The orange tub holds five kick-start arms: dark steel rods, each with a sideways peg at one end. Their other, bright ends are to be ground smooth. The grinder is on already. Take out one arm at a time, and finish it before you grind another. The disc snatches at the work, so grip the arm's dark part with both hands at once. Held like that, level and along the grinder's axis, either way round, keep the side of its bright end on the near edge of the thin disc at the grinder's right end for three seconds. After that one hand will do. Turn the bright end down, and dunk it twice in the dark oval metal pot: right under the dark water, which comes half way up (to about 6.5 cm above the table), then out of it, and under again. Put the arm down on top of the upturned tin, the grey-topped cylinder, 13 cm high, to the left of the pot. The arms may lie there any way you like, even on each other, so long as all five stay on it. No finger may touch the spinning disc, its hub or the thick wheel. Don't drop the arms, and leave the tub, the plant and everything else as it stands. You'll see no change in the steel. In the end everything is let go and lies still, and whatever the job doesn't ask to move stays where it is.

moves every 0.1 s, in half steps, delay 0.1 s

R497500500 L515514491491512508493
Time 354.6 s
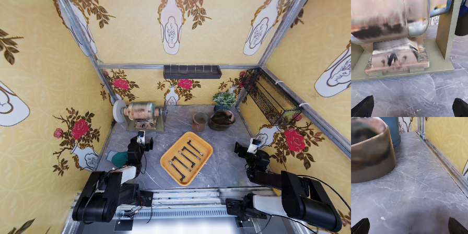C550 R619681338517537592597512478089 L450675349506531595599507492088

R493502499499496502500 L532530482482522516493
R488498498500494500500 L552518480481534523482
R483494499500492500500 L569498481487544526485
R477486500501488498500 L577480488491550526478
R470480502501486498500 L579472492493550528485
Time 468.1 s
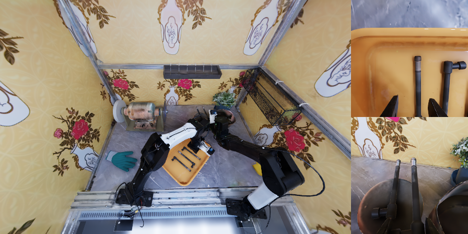C550 R559662378486537592599496517036 L538683324521596484437501423032

R496510515 L500554500
R497504513506502502490 L498550499500500500500
R498506512 L497546497
R498512509 L495542496
R499512507 L494538495
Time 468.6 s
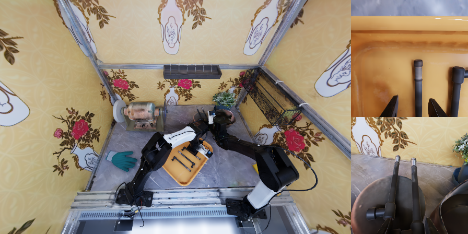C550 R559664380486537592599495516036 L538690325523596485437503422032

R499510507 L492534494496500505500
R499512504 L491534492496500505500
R499514504 L490534490496500505500
R500518503 L488534490496500505500
R500520503500500500490 L489532491496500505500
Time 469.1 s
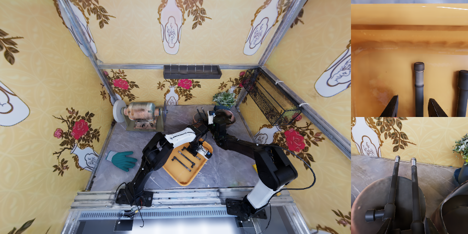C550 R559665380486536592599496516036 L538694325522596485437502422032

R502520501 L489526491496500505500
R500516503 L489522491496500505500
R500514500 L489518491
R499514502 L489518491496500505500
R500514503 L489518491496500505500
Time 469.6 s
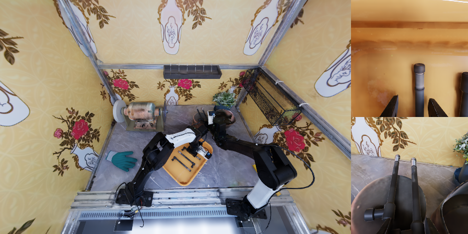C550 R559665380486536592599496516036 L538695325522596484437502422032

R502512501 L489516491
R500508500 L494510495
L498504499
L500500500
hold
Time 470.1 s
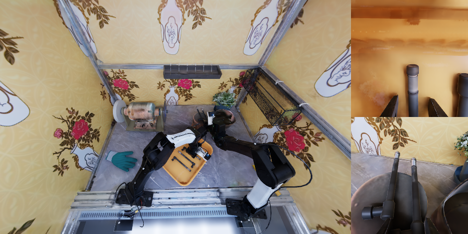C550 R559667380486536592599496516036 L537697324520596483437499422032

hold
hold
hold
hold
hold
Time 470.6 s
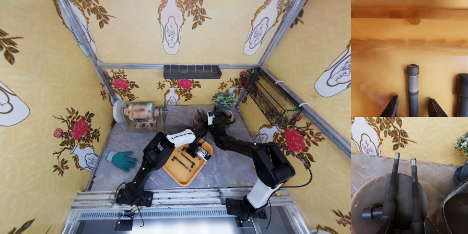C550 R559667380486536592599496516036 L537697323520596483437499422032

hold
hold
hold
hold
hold
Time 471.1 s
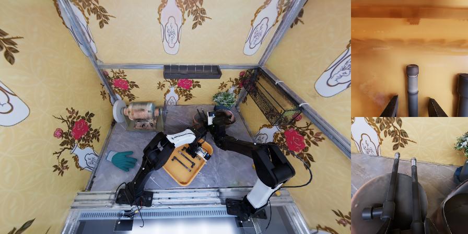C550 R559667380486536592599496516036 L537697323520596483437499422032

hold
hold
hold
hold
hold
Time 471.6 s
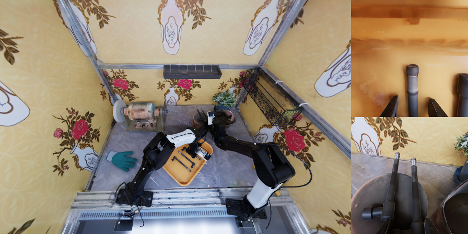C550 R559667380486536592599496516036 L537697323520596483437499422032

hold
hold
hold
hold
hold
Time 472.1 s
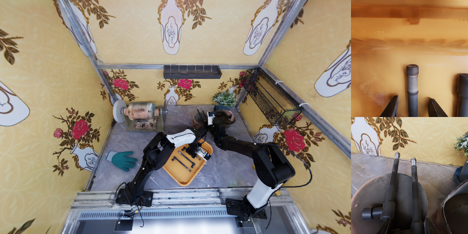C550 R559667380486536592599496516036 L537697323520596483437499422032

hold
hold
hold
hold
hold
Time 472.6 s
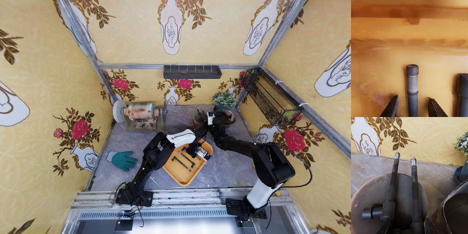C550 R559667380486536592599496516036 L537697323520596483437499422032

hold
hold
hold
hold
hold
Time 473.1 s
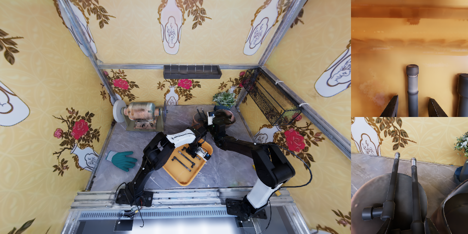C550 R559667380486536592599496516036 L537697323520596483437499422032

hold
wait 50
R500500500500500500514 L500498500500500500468
R500500500500500500510 L500498500500500500468
R500500500500500500508 L500498500500500500488
R501510496 L500498500500500500491
